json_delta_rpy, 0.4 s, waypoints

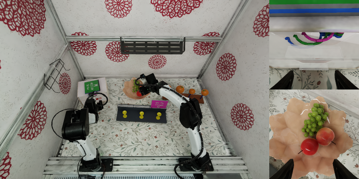R 512 -6 124, 55 33 -77, 52 -86 0, 71. L 429 387 55, 84 21 -50, 24 -97 1, 73. Camera -115 75 894, 63 -1 -78, 0 -100 0

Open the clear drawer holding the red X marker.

{"right": {"position": {"x": -0.1, "y": -0.2, "z": -0.1}, "rotation": {"roll": -0.1, "pitch": 0.1, "yaw": 0.0}, "grip": 0.77}, "left": {"position": {"x": 9.9, "y": 2.6, "z": -6.7}, "rotation": {"roll": 0.2, "pitch": -0.5, "yaw": 0.2}, "grip": 0.79}}
